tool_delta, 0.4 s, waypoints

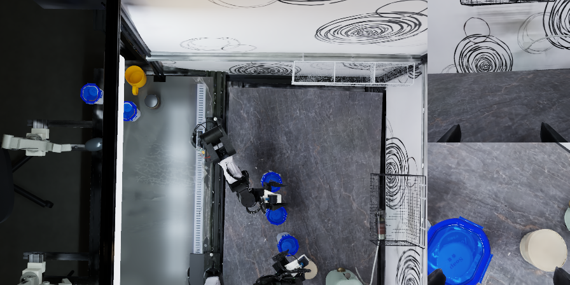R 308 1820 -452, 54 77 35, 63 -8 -77, 95. L 272 1815 -182, 100 8 -1, -1 4 -100, 74. Camera 2016, -1 100 2, 100 1 0

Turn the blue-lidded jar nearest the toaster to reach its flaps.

R507466501512486484500 L505546470500504497499
